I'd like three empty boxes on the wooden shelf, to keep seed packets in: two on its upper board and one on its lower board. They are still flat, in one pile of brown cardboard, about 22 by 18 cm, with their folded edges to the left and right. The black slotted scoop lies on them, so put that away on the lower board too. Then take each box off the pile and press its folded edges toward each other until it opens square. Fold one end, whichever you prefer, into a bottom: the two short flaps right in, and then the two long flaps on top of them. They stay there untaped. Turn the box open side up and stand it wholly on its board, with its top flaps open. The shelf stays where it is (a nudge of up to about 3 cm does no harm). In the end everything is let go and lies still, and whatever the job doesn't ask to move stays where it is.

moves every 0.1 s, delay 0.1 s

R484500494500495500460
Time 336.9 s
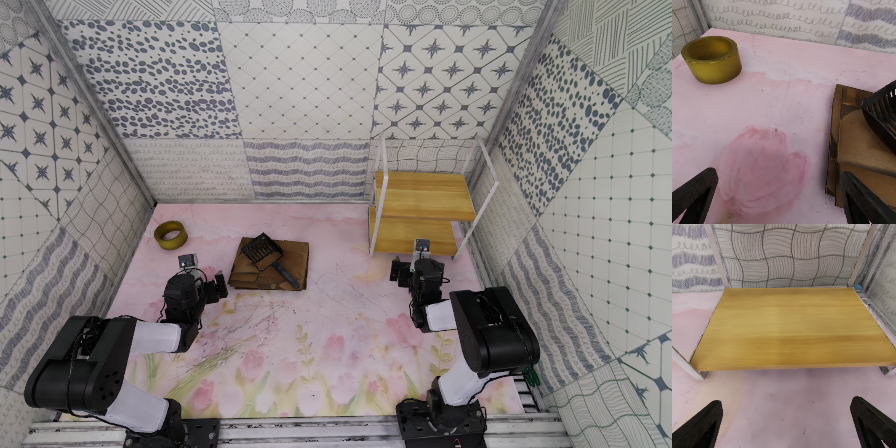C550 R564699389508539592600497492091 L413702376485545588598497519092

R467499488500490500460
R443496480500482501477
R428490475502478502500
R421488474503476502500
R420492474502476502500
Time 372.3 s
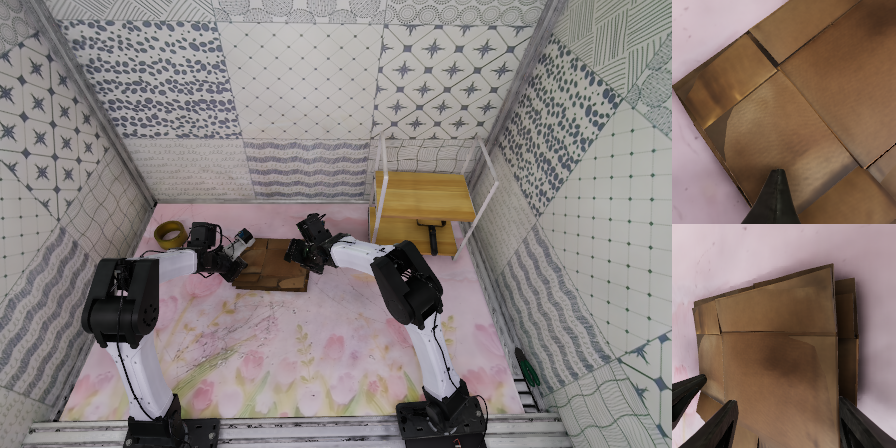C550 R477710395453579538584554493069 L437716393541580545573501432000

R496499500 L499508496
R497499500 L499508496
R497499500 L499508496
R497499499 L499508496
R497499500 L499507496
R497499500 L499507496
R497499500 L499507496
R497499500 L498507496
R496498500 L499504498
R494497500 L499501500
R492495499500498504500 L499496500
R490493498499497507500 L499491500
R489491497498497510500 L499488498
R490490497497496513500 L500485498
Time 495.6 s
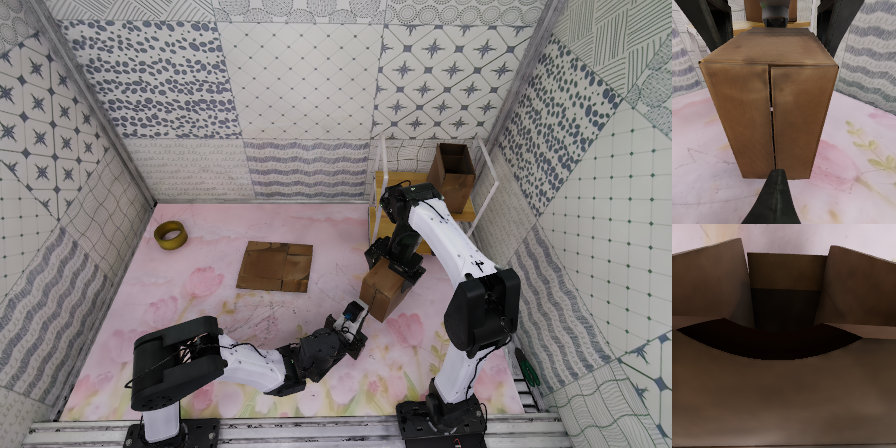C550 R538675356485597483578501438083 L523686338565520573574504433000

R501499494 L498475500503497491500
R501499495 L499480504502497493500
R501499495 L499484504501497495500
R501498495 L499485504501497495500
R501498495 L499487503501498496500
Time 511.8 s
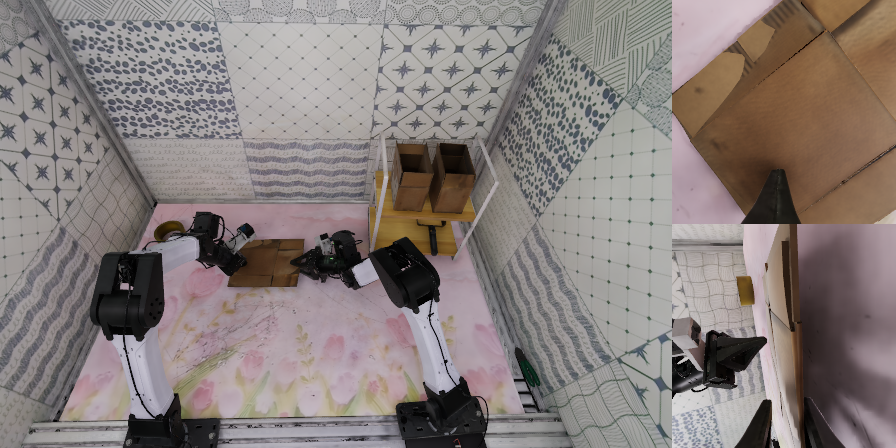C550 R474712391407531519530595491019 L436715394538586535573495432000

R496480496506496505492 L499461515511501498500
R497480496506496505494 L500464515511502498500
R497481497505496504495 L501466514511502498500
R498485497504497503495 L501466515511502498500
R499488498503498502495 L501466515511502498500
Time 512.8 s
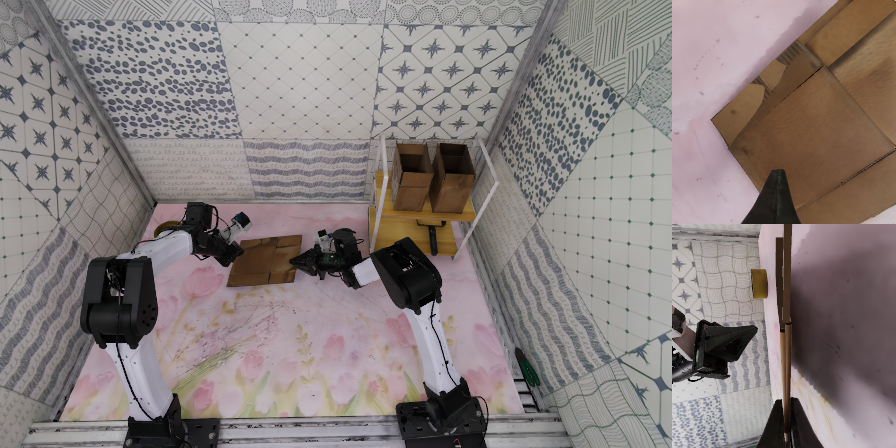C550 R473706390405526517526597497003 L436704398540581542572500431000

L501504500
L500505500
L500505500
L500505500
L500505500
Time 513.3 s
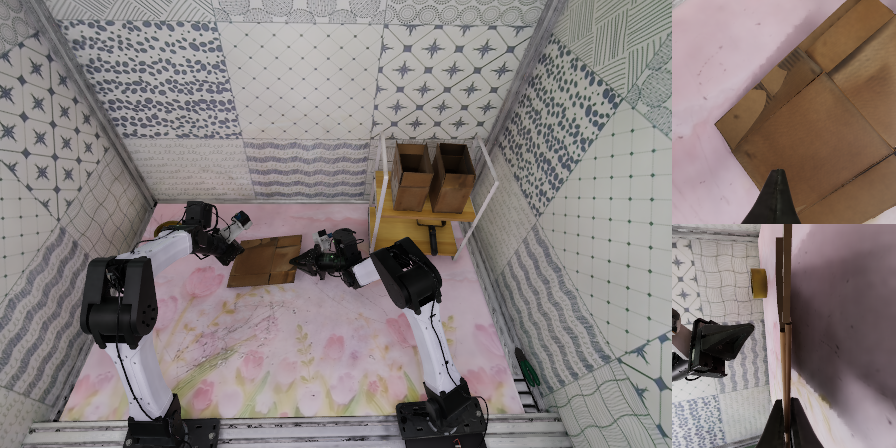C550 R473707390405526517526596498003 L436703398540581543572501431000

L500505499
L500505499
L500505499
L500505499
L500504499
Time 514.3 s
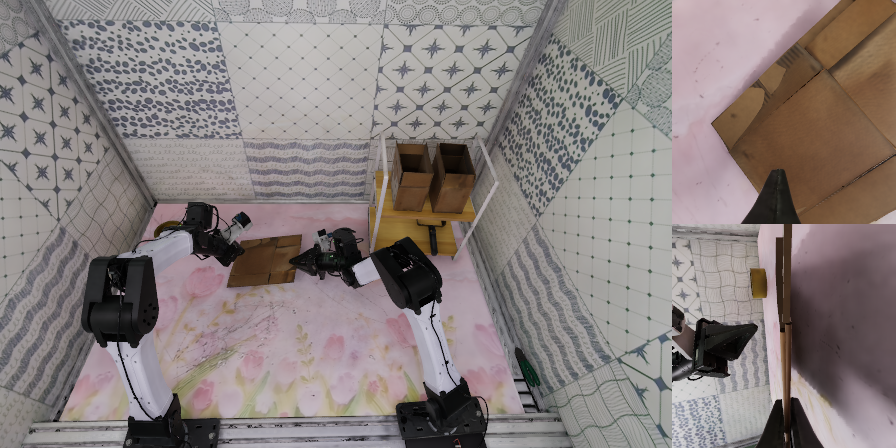C550 R473706390405527517527596497003 L436705398540581542572500431000

hold
R509497494496502495500 L502492491504503496528
R517494488492503490500 L504484482509507492528
R532478476487506482500 L503475462512510488517
R545466467485508476500 L501462450516512485500
R554459460485510472500 L501451447519513483500
R560460458485511470500 L503450447520513482500
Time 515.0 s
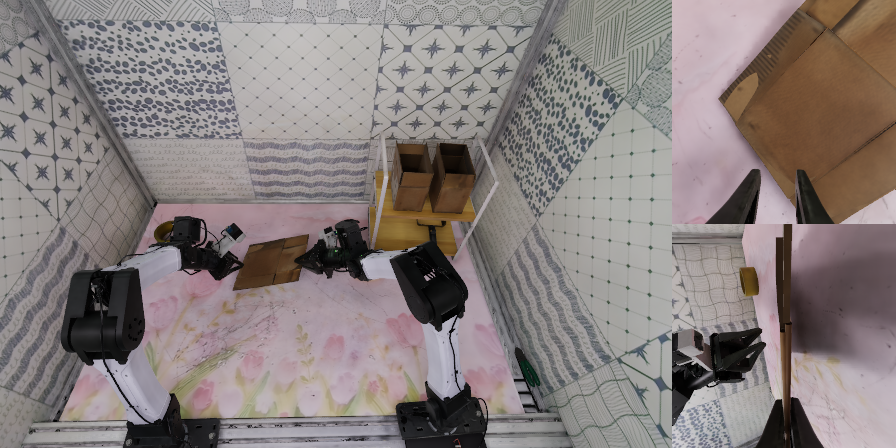C550 R479694384411542518540591487003 L435702385551574544568496426028

R566475456482513466500 L511455448520514481500
R567484456480514463500 L518460446519514481500
R566484459481514462500 L530464455518513481500
R566480460482514461500 L537465464518511482500
R562484462483515462500 L546468475516510483500
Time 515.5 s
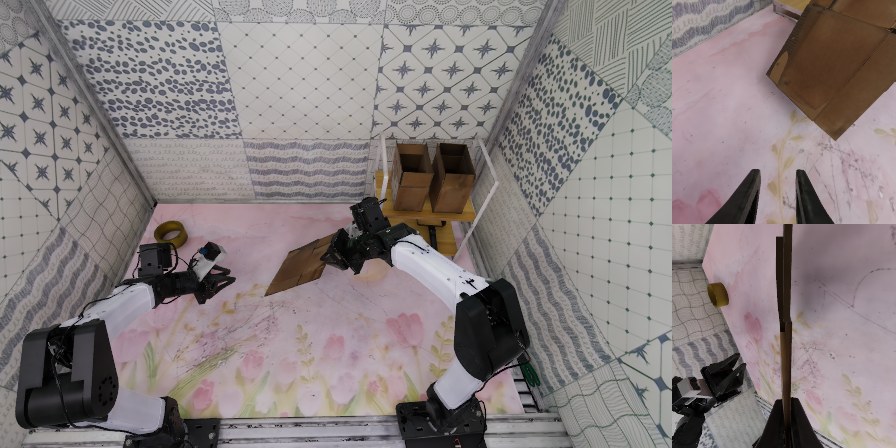C550 R500673371435572523565569467003 L438689366570551550558499419028

R560490464484516462500 L553471481514510483500
R554498466483516463500 L554475488512508484500
R551501470484516464500 L550478493511506486500
R545505479485515467500 L548478496510505487500
R541512484485515468500 L547479498510503487500
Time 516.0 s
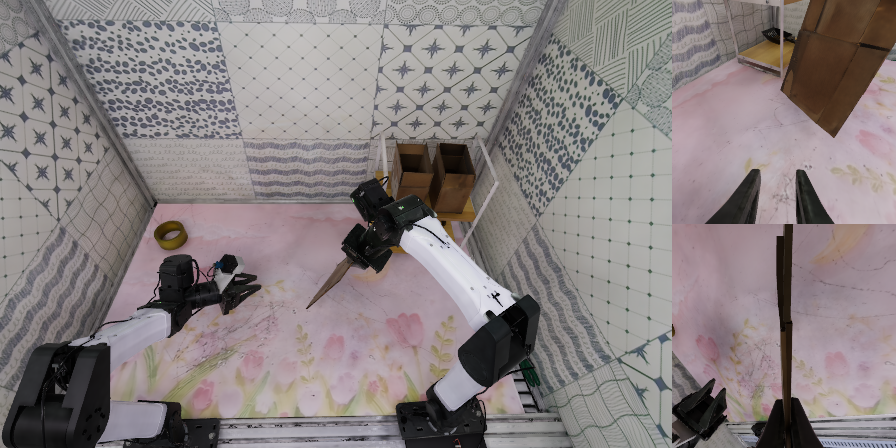C550 R516662361470593520578536449003 L459682359584531544546501411028

R535517487486513471500 L548486497508503488500
R530516489488512474500 L549490496506503488500
R523514493491509480500 L542494495504503491500
R518512497493507484500 L533499494502503493500
R513511499495505488500 L517497497502500495500
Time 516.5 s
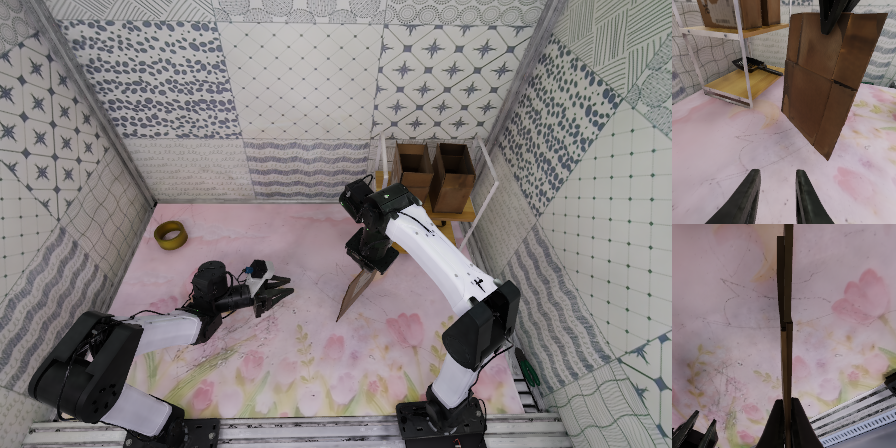C550 R524664357497599510577509437003 L479681356592518535536500407028

R509509500496504491500 L506495500502498497500
R507508499497503493500 L500493502503497498500
R506507500497502494500 L499495501502497498500
R506508500497502494500 L499496500502498499500
R505508500497501494500 L499497499
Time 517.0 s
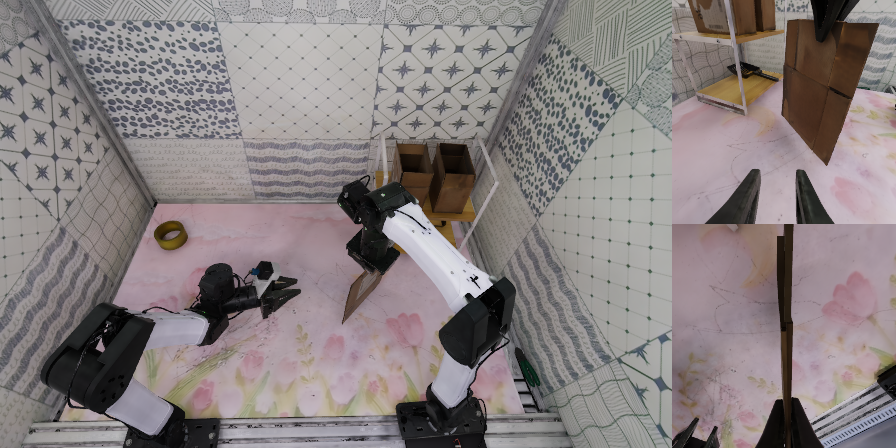C550 R526665357502600509576505435003 L483681356593515535535500406028

R504507500498501495500 L499499498
R503504500498501497500 L500499497
R502501500 L500499498
L500497499
L499496499
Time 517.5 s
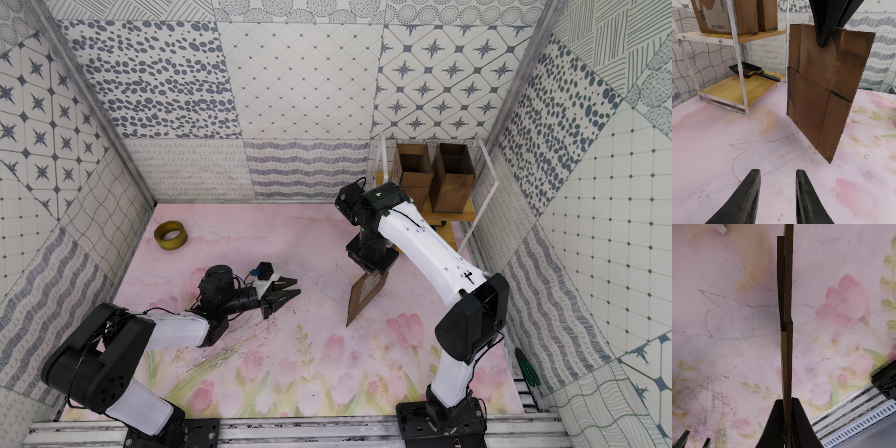C550 R527667357506600506575500434003 L483681356592515536536500407028

L499497499
hold
hold
hold
hold
R501503501 L508500497500495498516
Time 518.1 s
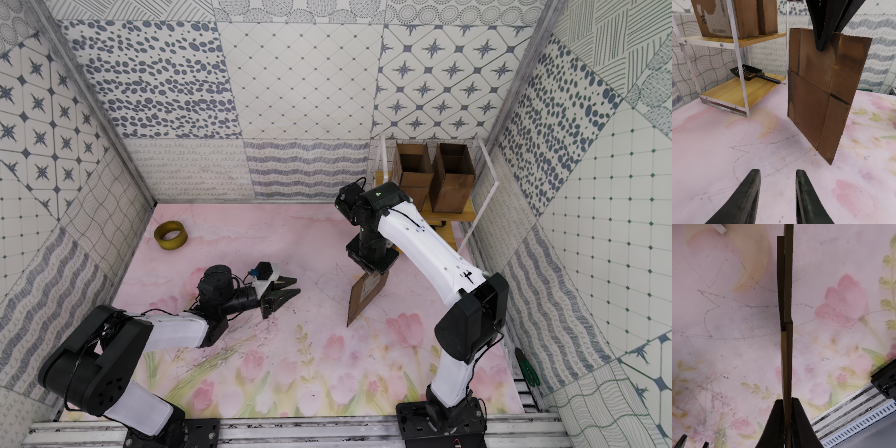C550 R527667357506600506575499434003 L482680355592514536536501407028

R502506501 L517499493501490497516
R502509502 L526497490502484495508
R502512503 L529492494504479493500
R503512504 L527488500506474492500
R503511505 L524489505505471491500
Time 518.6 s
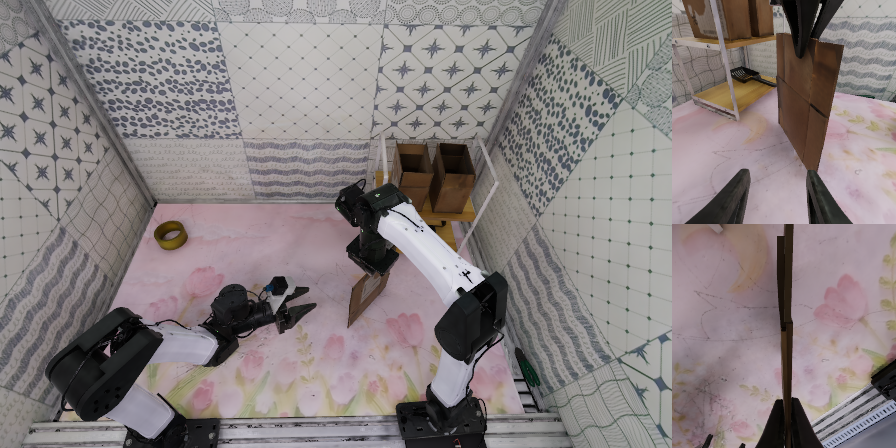C550 R527669357507600505575498433003 L493681347589511543544501410043

R502508504 L521494507504470492500
R500505502 L518495507503469492500
R500503501 L523493527503475494500
R500503500 L530489547503482494500
R500503500 L528489539502487495500
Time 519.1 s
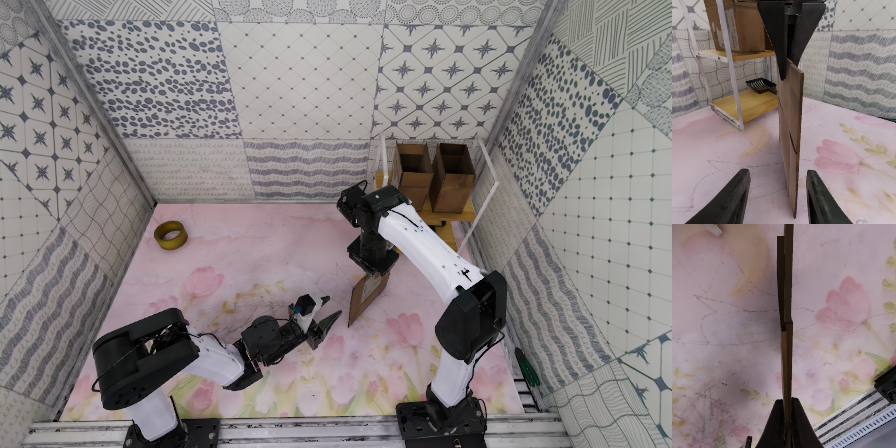C550 R528670359507600506574499433003 L507680345577503564564502423043

R500503499 L525496515500492498500
L521506492498495501500
L525510482498497502500
L519510488498498502500
L513510494
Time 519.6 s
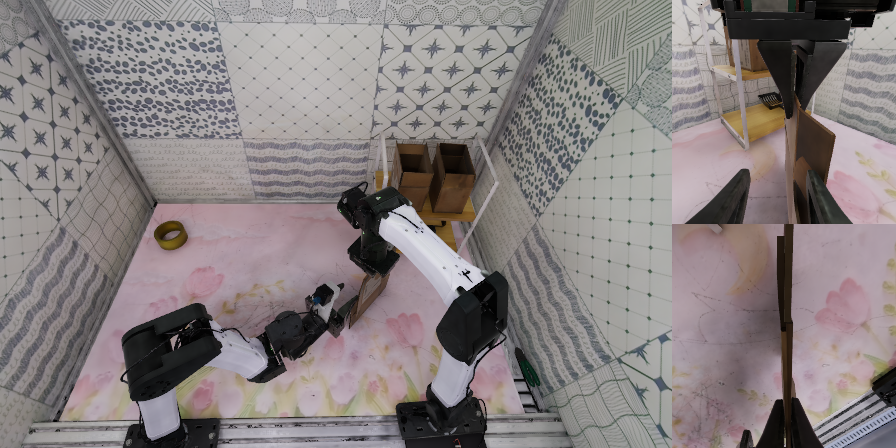C550 R528671358507600506576499435003 L515676349570498572572500430043

L508509498
L507509500
L507509500
L507509500
L507508500
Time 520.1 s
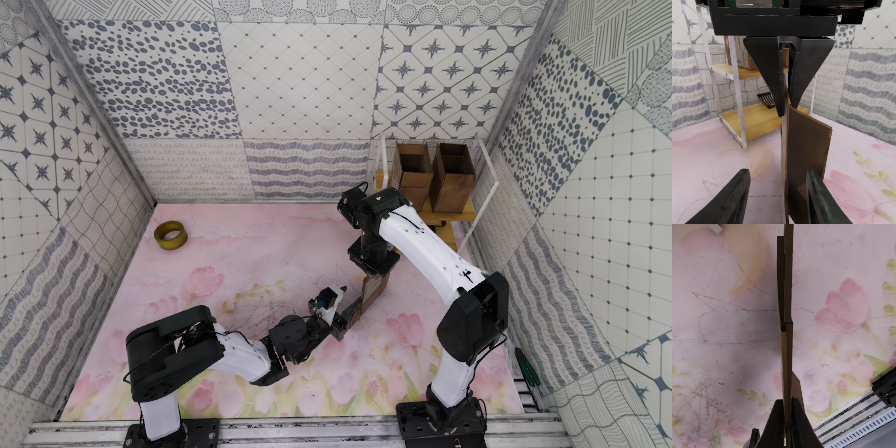C550 R528671358507600506576499435003 L517676348569499572572500431043

L505507499
L503506499
L501505499
L501503499
hold
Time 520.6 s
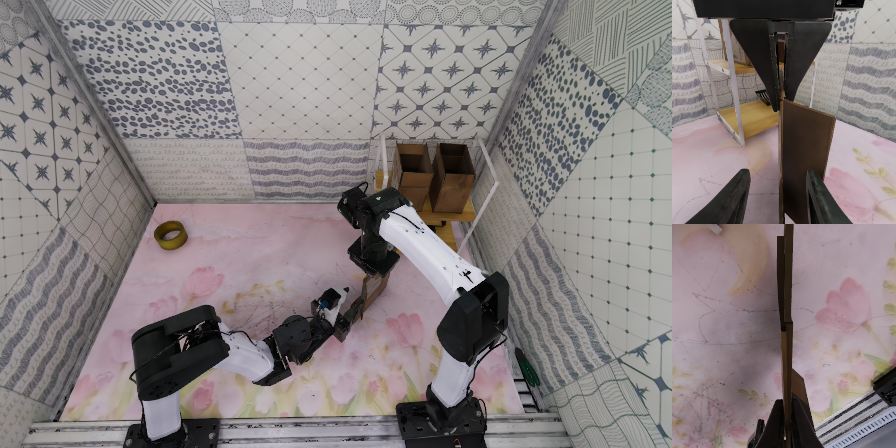C550 R528671358507600506575499434003 L518678348569500572572500431043

hold
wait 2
L500506500
L500513500
L499524501
L497528502
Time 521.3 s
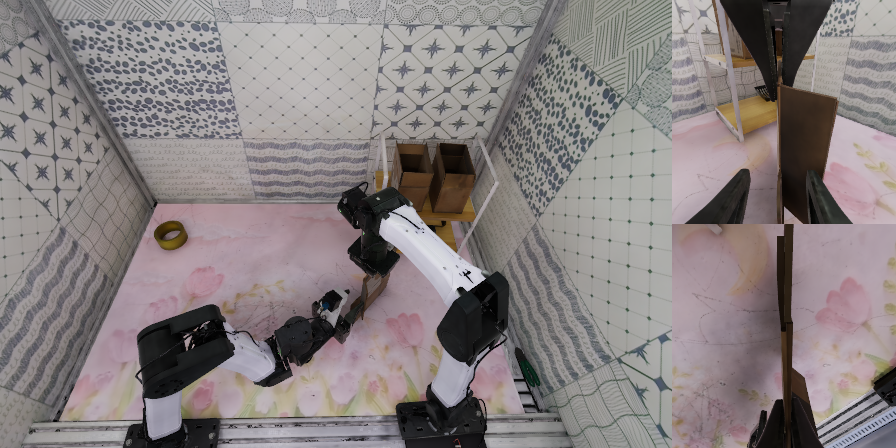C550 R528671358507600506575499434003 L518682348570502572572501430043

L497526502
L496520503502499496500
L498503504503495494495
L500491506504490493495
L500482506504494493494
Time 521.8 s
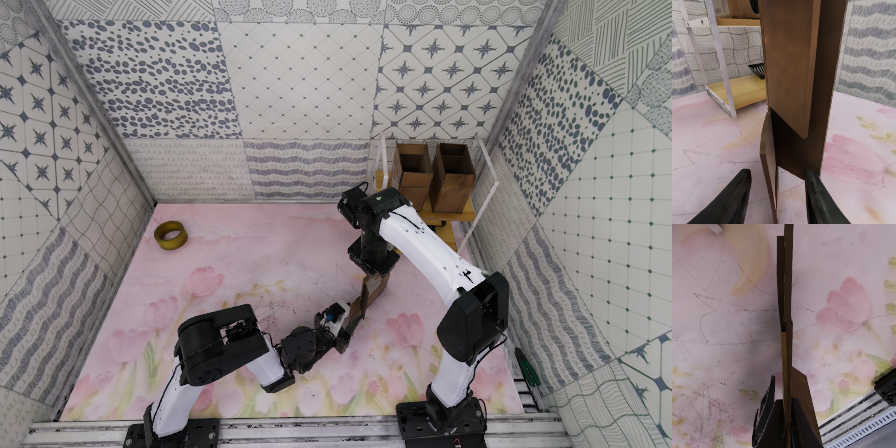C550 R528671358506600506575499434003 L520696347571507571571503429041

L497482507504498494494
L492487508503499495494
L492488508502499496494
L492489507502498496494
L493490506502498497494
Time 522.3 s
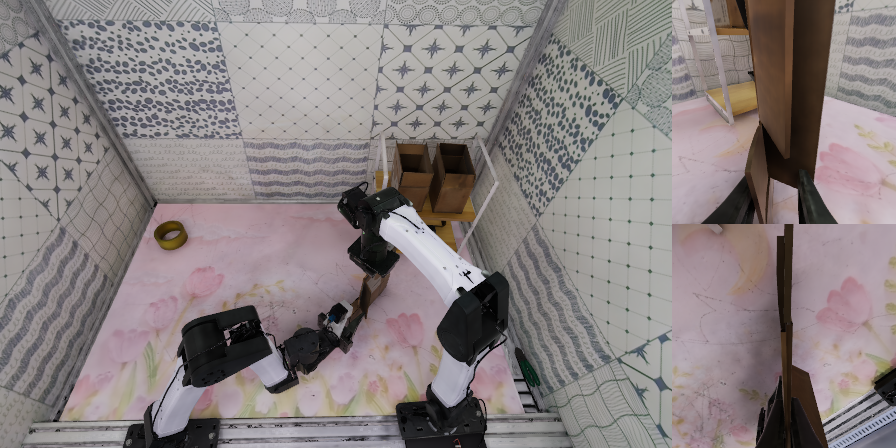C550 R528671358506600506575499434003 L522694347571504571571502429030

L492490505502497497494
L493490505502497497494
L493490504502498497494
L494491503502498497494
L496493502501499498494
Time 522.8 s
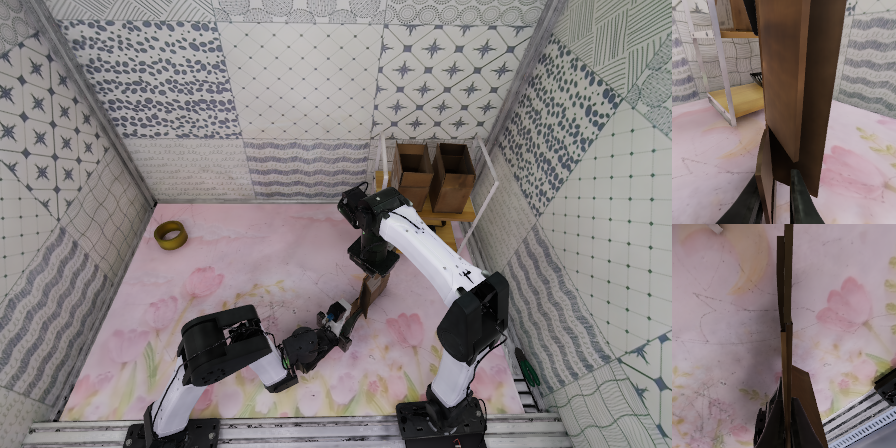C550 R528671358506600506575499434003 L521694348570502571571501430019

L498494502501499499494
L499496501500499499495
L499496501500499500495
L500496500500500500495
L501497500500500500495
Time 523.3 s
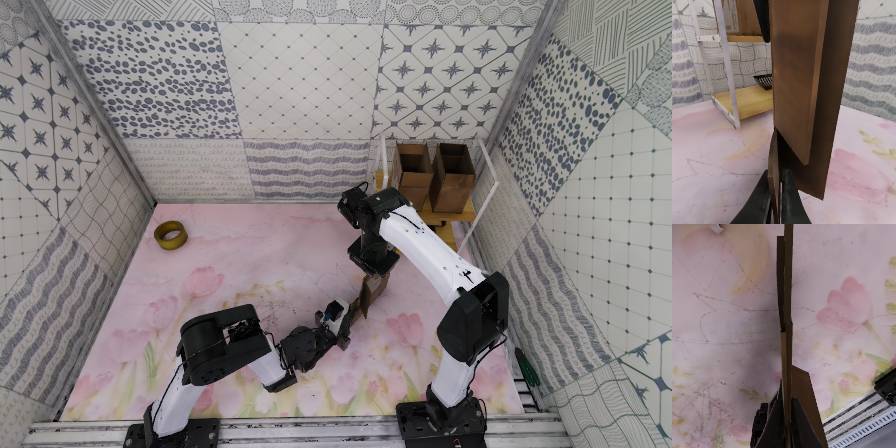C550 R528671358506600506575499434003 L520693349569501572572501431007

L502499499
L503500498
L502500499
L502500499
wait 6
R501503500500500500527
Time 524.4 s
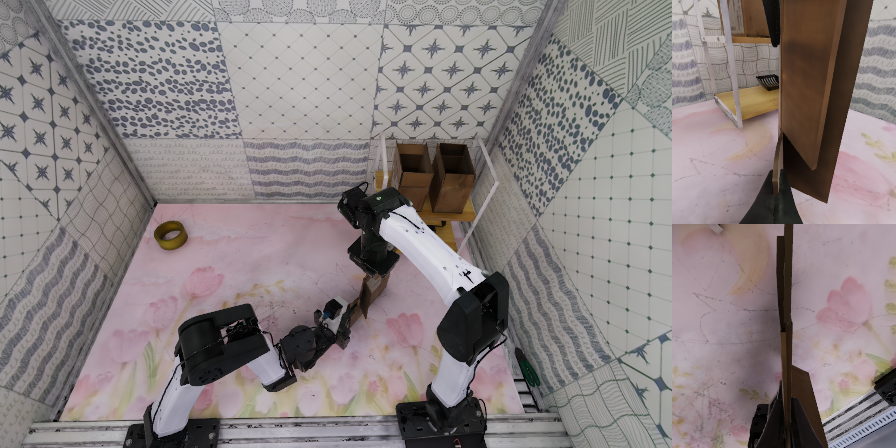C550 R528671358506600506575499434003 L519692349568501573573500432001

R502506499500500500527
R502505491500500500517
R501499482500501500500
R500493475
R500487472503500502500
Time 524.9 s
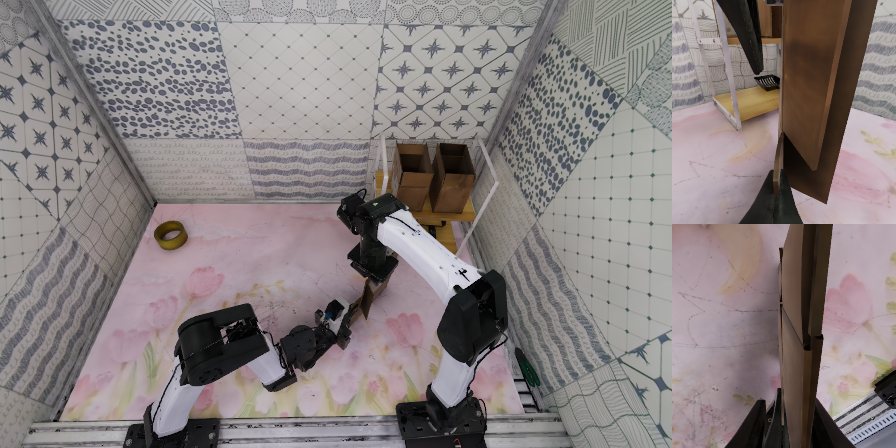C550 R528676357508600503575496434029 L520692349569501572572502431002

R508488472504499503508
R517493475504500502508
R523499476502501501511
R525503476500501500507 L498500502
R519501481 L497500504
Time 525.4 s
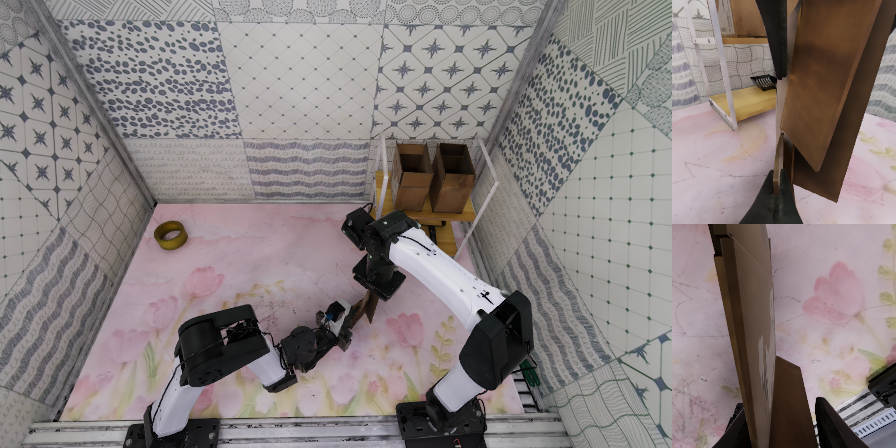C550 R531676348505600507575501434042 L521692348570501571571502430002

R514499486 L497500504
R509496490498499498500 L497500504
R508496491 L497500503
R508496491 L497500503
R508495491 L497500503
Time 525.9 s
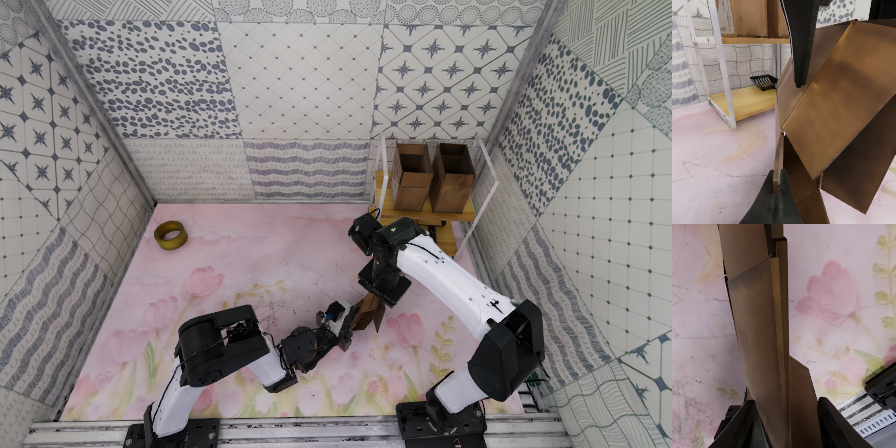C550 R533677346504600508575502434043 L521692347570501571571501430002

R508495491 L498500502
R507495492 L498500502
R505496494 L498500502
R503498497
hold
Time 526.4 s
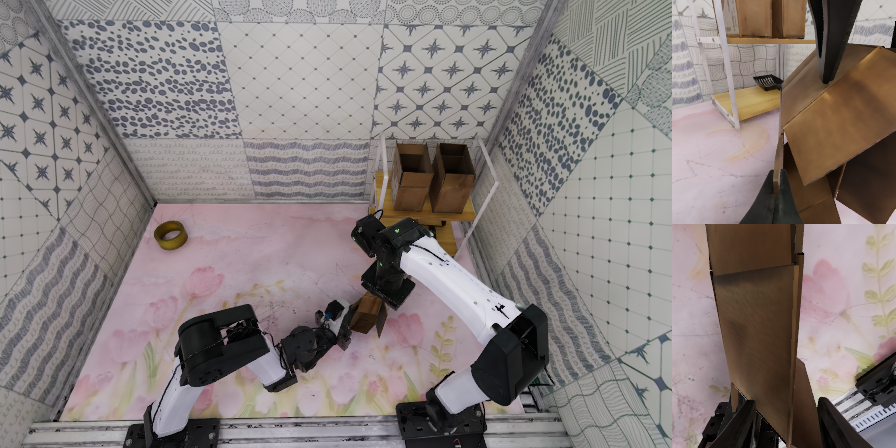C550 R535676343506600506575500434043 L520692349569501572572500431002

R499500502 L501500498
R499500503 L502500497
R499500503 L502500497
R499500504 L502500497
R499500503 L502500498
R499500503 L502500498
R498500503 L502500498
R498500503 L501500498
R497501512503500500518
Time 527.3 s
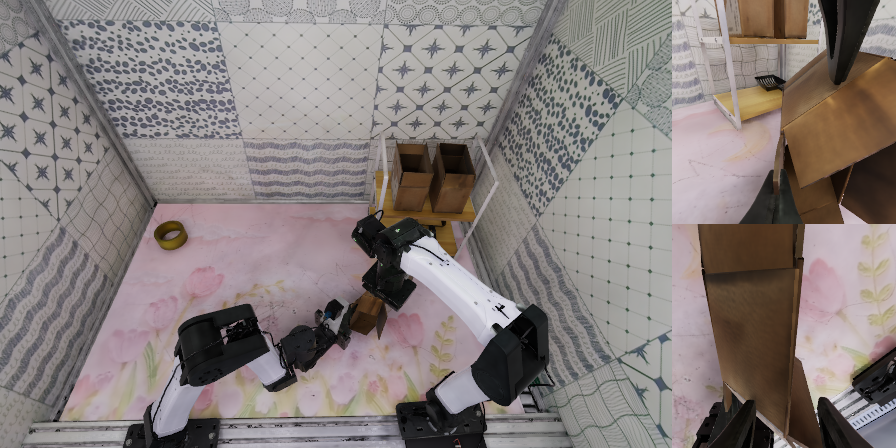C550 R536676343506600505575499434043 L520692349569501573573500431002

R496502521505499499518
R496507533506500498540
R495511543507500497531
R493515542507500497516
R490517536508499498500
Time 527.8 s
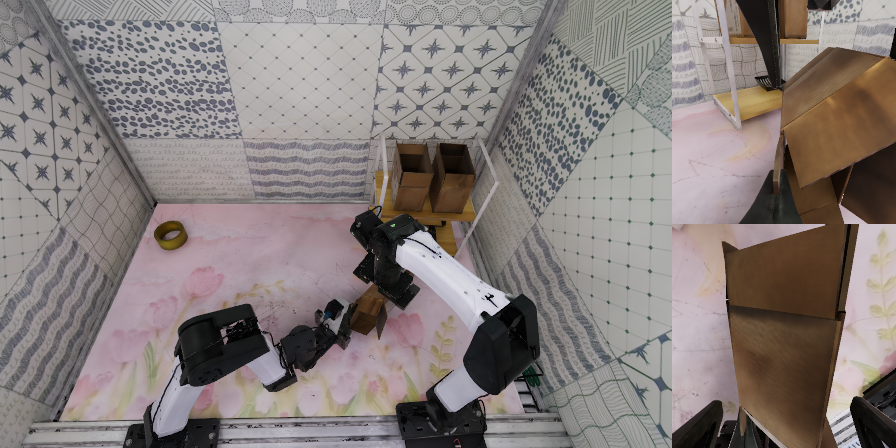C550 R536679351509599509575499434091 L520692349569501573573500431002

R490519524506499500500
R492521516504499500500
R497526507
R499528504
R502529500
